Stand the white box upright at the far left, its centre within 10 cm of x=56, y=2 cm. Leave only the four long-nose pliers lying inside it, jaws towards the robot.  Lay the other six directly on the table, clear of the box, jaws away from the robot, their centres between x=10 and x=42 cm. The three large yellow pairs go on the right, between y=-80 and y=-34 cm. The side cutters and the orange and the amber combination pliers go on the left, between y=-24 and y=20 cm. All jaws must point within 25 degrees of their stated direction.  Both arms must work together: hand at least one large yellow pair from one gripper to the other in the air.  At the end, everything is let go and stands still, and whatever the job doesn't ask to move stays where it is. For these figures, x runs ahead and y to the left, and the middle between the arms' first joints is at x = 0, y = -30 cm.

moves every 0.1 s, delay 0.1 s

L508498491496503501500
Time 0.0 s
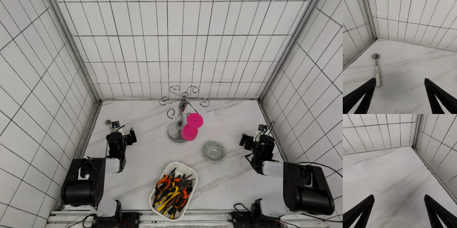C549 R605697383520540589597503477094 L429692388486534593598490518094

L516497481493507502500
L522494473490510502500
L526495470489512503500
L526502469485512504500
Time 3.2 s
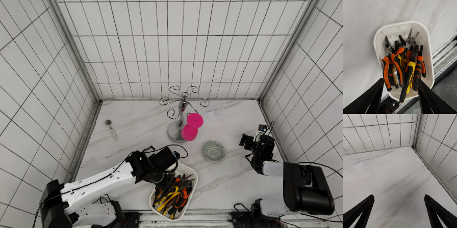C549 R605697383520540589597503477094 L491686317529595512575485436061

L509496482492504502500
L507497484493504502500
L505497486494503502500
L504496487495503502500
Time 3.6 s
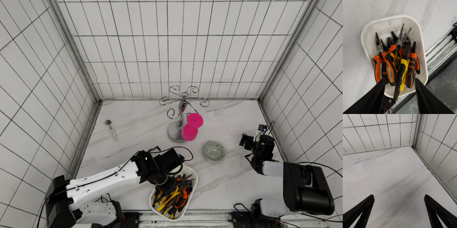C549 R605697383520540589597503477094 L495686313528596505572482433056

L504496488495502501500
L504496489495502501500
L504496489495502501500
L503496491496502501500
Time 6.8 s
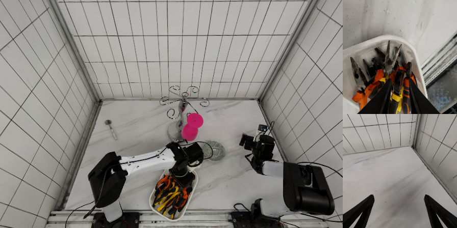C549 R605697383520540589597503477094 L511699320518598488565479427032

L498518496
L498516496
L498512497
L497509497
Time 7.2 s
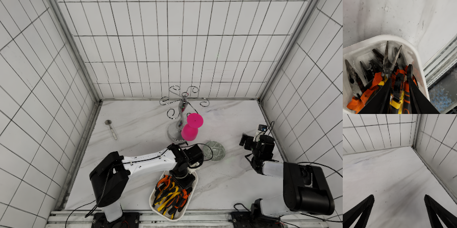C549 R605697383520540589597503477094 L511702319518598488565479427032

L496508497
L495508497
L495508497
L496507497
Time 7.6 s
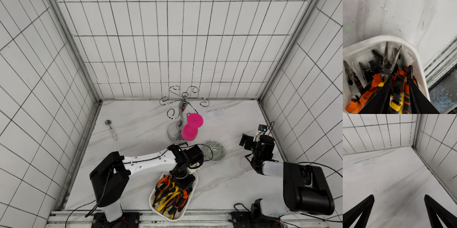C549 R605697383520540589597503477094 L511703319518598487565479427032

L498504498
L500502499
hold
hold
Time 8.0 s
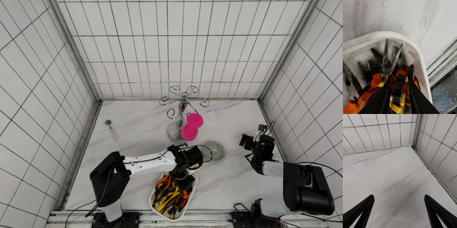C549 R605697383520540589597503477094 L511704319517598487564479426032

L500501500500500500468
L500501500500500500468
L500501499500500500481
L499501499500500500481
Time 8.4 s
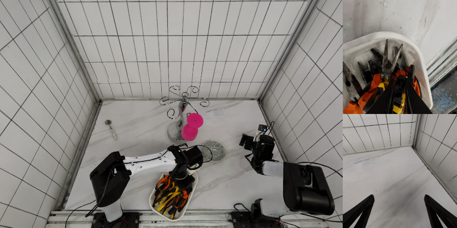C549 R605697383520540589597503477094 L511704319517598487564479426020

L500501499500500500481
L498496500502503502490
L496490502505505503490
R489496491498498502500 L494481503508508504490
R479493482496497504500 L493473506510509505490
R470489474494496506500 L495460510505500503490
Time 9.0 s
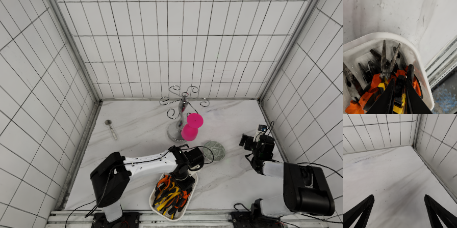C549 R604696382519541589597503477094 L511703318515598489560482422016

R467491471492495507500 L499449514501490501488
R479503476491498505500 L501455512499489499488
R481510474488499505500 L497467511497484495488
R478510471487499506500 L492481507495480493490
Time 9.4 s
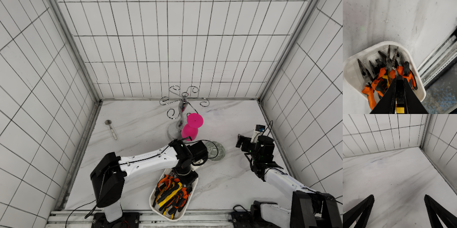C549 R594689376511543590598508484094 L513693321516598493561484423013

R471503467488497507495 L491483507494477490490
R470496466489497507495 L496478510496476486490
R481500476491499505500 L502475509498481486490
R482499477490500504500 L505475512498482485490
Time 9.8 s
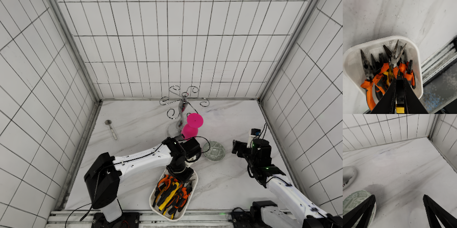C549 R585688367502551586599513490090 L509693323520597490574478437013

R479497475490500505500 L506477512498481484490
R481493479493500504500 L504479511498483486490
R481489477494500505500 L504477512499483485490
R481491474492500505500 L507476515499482484490
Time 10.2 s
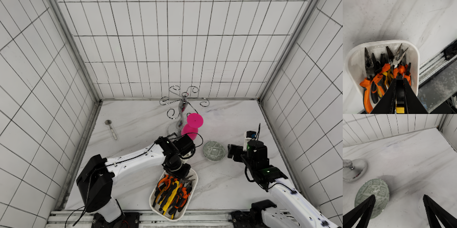C549 R577687360496558582598517493090 L508692324530595491581470449013

R481492476492500504500 L507476516500483484490
R480490475492500505500 L508475519500481483490
R479490473491501505500 L510473522501479481490
R485492478493501503500 L510473520501482483490
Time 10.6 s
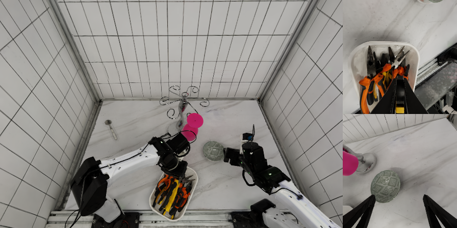C549 R567684351488564576598522497090 L507691327539592494585461465013

R485490477494502504495 L509472520501481482490
R484491475493502504495 L509471520500480481490
R487491481495502503500 L507473516500484483490
R486489481495502504500 L508471519500483482490
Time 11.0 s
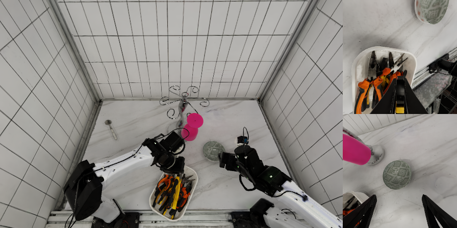C549 R560682344482568571597526500085 L507691330547588499586454478013

R485489479495503504500 L509470521500481480490
R477486473494500505500 L508469523500478479490
R475485472493500506500 L508467524500477478490
R487490482495503503500 L510467521502482481490
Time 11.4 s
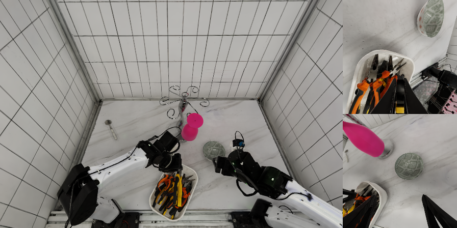C549 R551678337474570566595532504085 L506690334554584506584446494013

R487491482494504503500 L511468517503488484490
R485490480494503503500 L511469513504493487490
R485489482496502503500 L509471511504495488490
R483488481496502504495 L508472510504497489490
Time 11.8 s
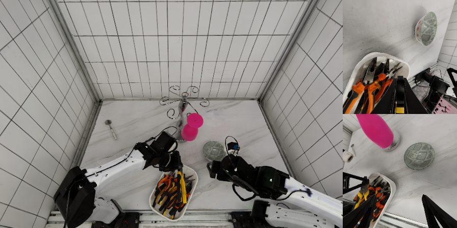C549 R543676329469574559593536504085 L506689336558581511581441504013

R482488480495502505495 L507473509505497490490
R480487480495501505500 L507475509505498491490
R478485479495501505500 L506482506504499494490
R477486477494501505500 L504489505502500497490
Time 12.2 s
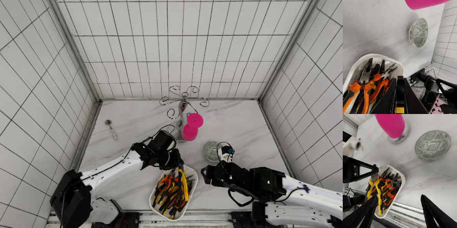C549 R535673321462576553591541505080 L507684337563576514576436504013

R476486476494500505500 L503494504
R483489484496501504500 L502495503
R487489486497501504500 L502497502
R488490488497501504500
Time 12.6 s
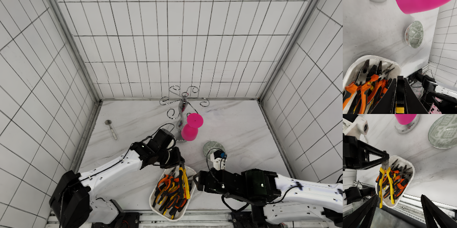C549 R527670314458578547589545505080 L508682338565574516575434503013

R487491487497500503500
R489492489497500502500
R491493491 L500502500
R493494492498500502500 L499503500
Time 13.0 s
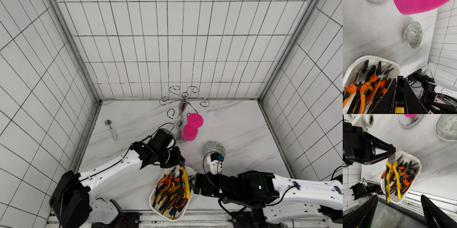C549 R522668310455578544587549504080 L508682339565574516575434503013

R495494493 L499503499
R495495493499500501500 L499503499
R494494493499499501500 L499503499
R494494494499499501500 L499503499
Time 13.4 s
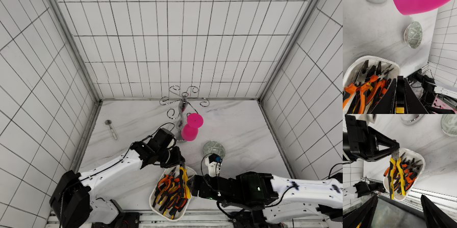C549 R520667308453578542587550504080 L509682339565574516575434503013

R496495496 L499502499
R497495497 L499501499
R499496498 L499501499
R499495498
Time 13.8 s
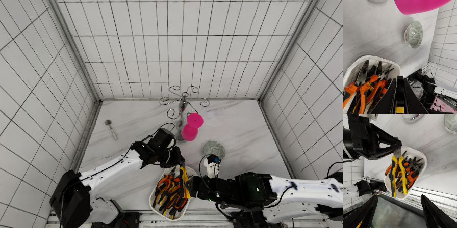C549 R519667307453578541586550503080 L508682339565574516575434503013

R499495499
R499495499
R500497499
hold
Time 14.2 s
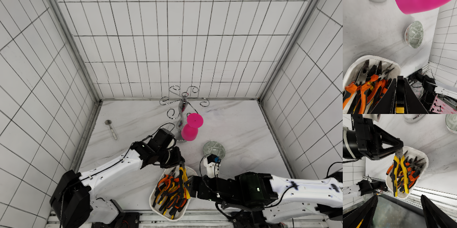C549 R518666306452578541586551504080 L508682339565575515575434504013

R502501500
R502501501
hold
hold
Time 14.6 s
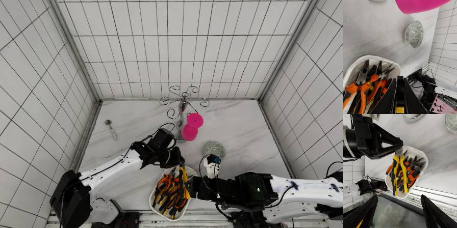C549 R519666306452578540586551504080 L508682339565575515575434503013

hold
R493512506501499499488
R486524510503497498488
R483529510503496498493
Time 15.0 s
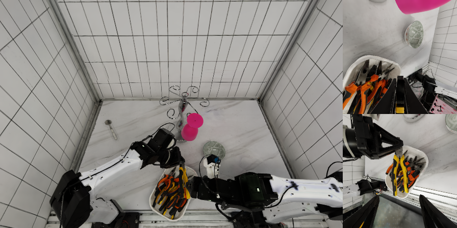C549 R518667306452578541586550504072 L508682339565575515575434503013

R482531511503496498495
R481524510502496500495
R481521510502496501500
R484518508501496501500
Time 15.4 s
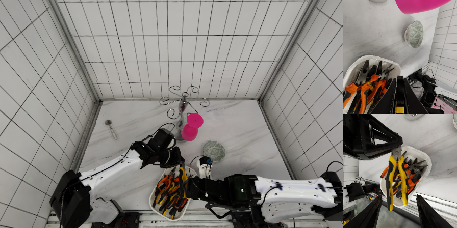C549 R514676309455579542588547507064 L508682339565575515575434503013

R487515506501496501500
R489513506500497502500
R491512505
R492513505
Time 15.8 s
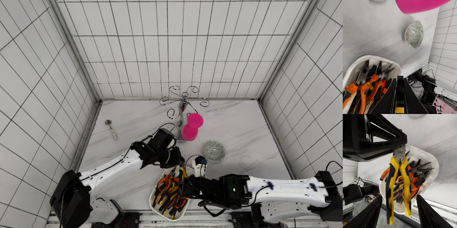C549 R511680311454578542588547509064 L508682339565575515575434503013

R492513505
R493513505
R494513505
R496511503
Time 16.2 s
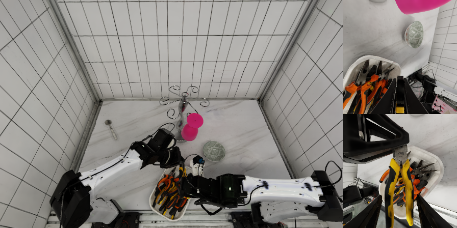C549 R509682313453578542587548509064 L508682339565575515575434503013

R497508502
R498507501
R499507501
R499507501
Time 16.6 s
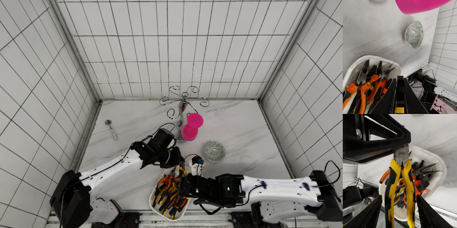C549 R508682313453578542587548509064 L508682339565575515575434503013

R500507501
R500506501
R500504501
hold
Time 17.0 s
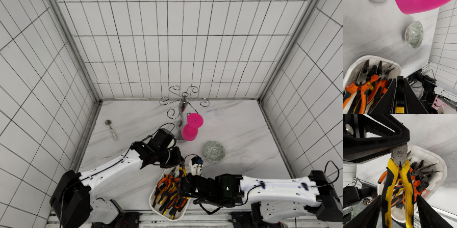C549 R508684313453578541587548510064 L508682339565575515575434503013

hold
hold
hold
hold
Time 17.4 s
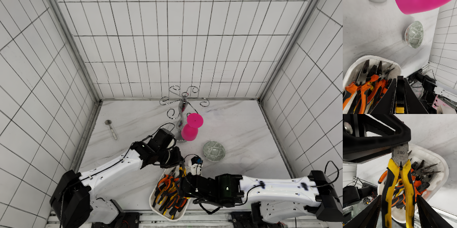C549 R508684313452578540587548510064 L508682339565575515575434503013

R501500500500500499460
R501500500500500499460
R501500500500500499460
R500500500500500499460
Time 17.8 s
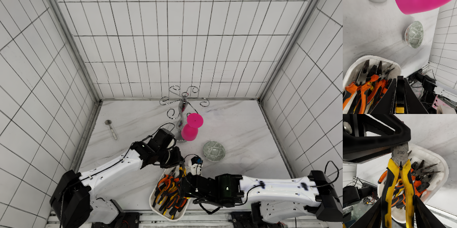C549 R508684313452578540587548510052 L508682339565575515575434503013

R500500500500500499460
L500500500500500499524
L500500500500500499524
L500501500500500500519
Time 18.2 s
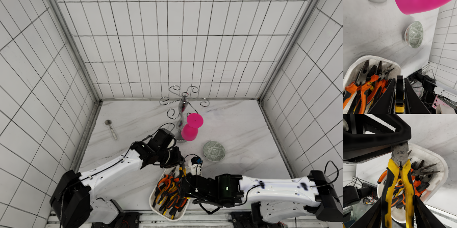C549 R508686313454579540588546510052 L509682339565574516575434503025

R497491502502501504490 L499502499
R495488503503501506490 L498503499
R495488503503501506490 L498503499
R500488489502501505490 L498503499
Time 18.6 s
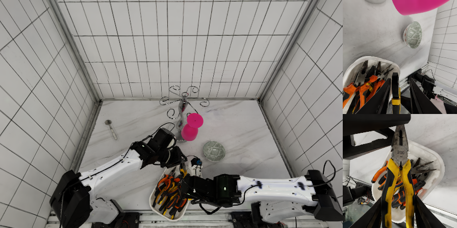C549 R509687312456581539590543510052 L509682339566574516574433503035

R506490475502501504490 L498503499
R511494465502502502490 L498503499
R526502484501503497490 L498503499
R539508510501506492490 L498503499
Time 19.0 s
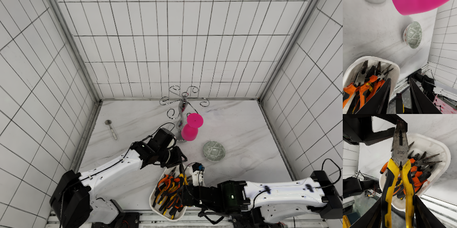C549 R509683304450578537586549514052 L509682339566574516574433503035

R548510528501507489490 L498503499
R537508522501504490490 L498502499
R534509517500500489490 L499502499
R534511516499498488490 L499502500
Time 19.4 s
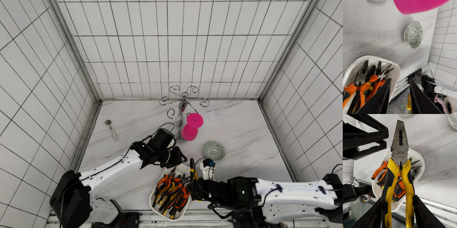C549 R519682311456579542589545507052 L509682339565574515575434503035

R541512521498498487490
R532511514498497489490
R531510511498496490490
R532512511497495489490
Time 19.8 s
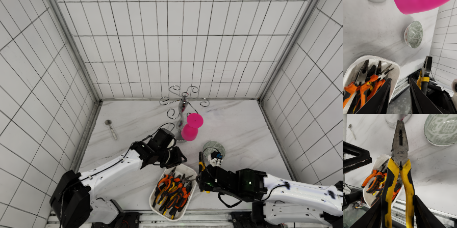C549 R529683319463582544592539504052 L509682339565574515575434503035

R536512515496496489490
R540511516496496488490
R539511513496494488490
R533512508496493490490
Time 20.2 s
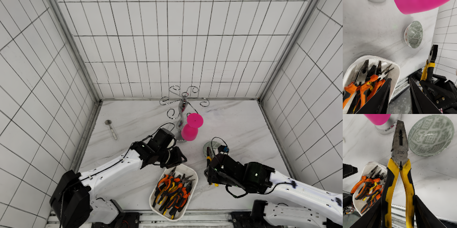C549 R540684327471585544595532501052 L509682339565574515575434503035

R534512507495493490490
R535512506495493490490
R530511505495494491490
R531511503495493492490
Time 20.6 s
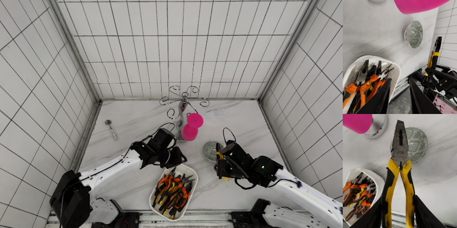C549 R552685333479588543597524500052 L509682339565574515575434503035

R533512503495493493490
R527511501495494495490
R528510500495493495490
R528510500495492495490
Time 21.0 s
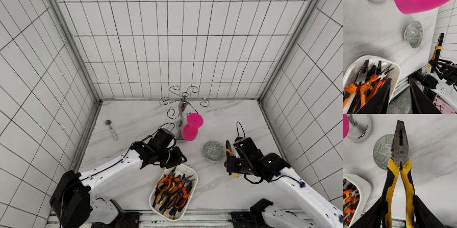C549 R564686337486590542599516499052 L509682339565574515575434503035

R523510500495493496490
R525511499496493496490 L499502491501505503500
R527511498495492496490 L499503482503511505500
R523511498495494498490 L498503481503512506500
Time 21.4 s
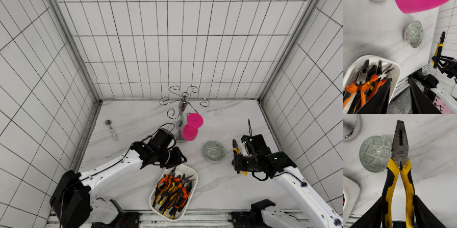C549 R575688339491591541599510499052 L508683338564575515576435502035

R525511498496494497490 L498503478504515507500
R525512498495492498490 L497501476505516507500
R522512498495493499490 L498499479505515506500
R525512499496493499490 L498497479506515506500
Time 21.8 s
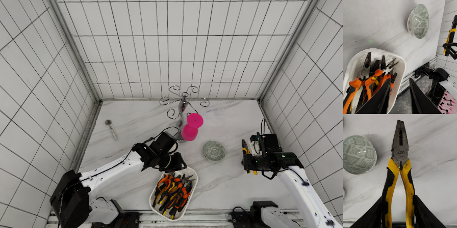C549 R587689340498592540600504497052 L508685332560579508580440491035

R525511501497492499490 L497497479506515506500
R525511503498493500490 L498496480506515506500
R527511505498493499490 L498495481506515506500
R527510507500493499490 L499495482506515506500
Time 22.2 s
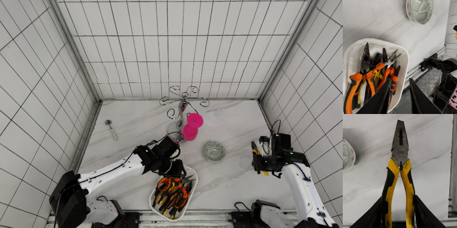C549 R599692340504593536600497496052 L507687325555583502581446478035

R531509509500493499490 L499494482506515506500
R518505509502493501490 L500494487505511504500
R519506511502493500490 L499494487505511504500
R522506513503493499490 L499495486505512504500
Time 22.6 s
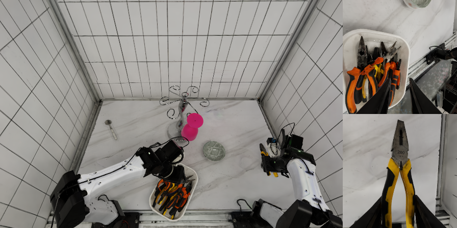C549 R611695340509594532600492497052 L507687319550587498581452466035

R531510514503495498490 L499495483505514505500
R522507513503496499490 L500493488504511503500
R515514514505495500490 L499494486505512504500
R510520513505495502490 L499495485505513505500
